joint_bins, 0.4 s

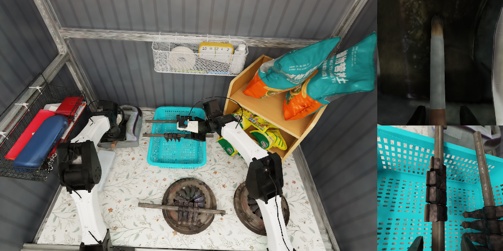R joints 26 138 126 -42 -34 -63, 488 45 140, 18 73 -66, 95 6 31, 38. L joints 8 125 102 -50 -7 4, 487 389 68, 27 14 -95, 10 -99 -12, 35. Camera -47 17 871, 62 2 -78, 6 -100 2

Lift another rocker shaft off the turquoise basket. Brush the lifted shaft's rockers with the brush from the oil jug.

128 133 129 131 128 127 110 128 131 127 132 127 128 103
